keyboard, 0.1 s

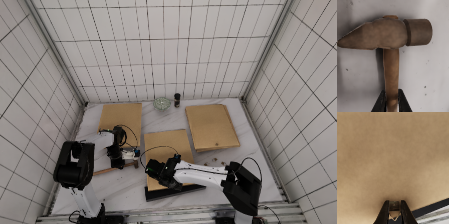R 19 853 288, 6 97 23, 96 0 -28, 19. L -255 902 386, 4 99 -14, 27 -15 -95, 15. Camera 919, 0 76 65, 100 0 0

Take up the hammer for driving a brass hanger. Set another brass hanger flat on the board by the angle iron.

R> d1 x4 L> x15
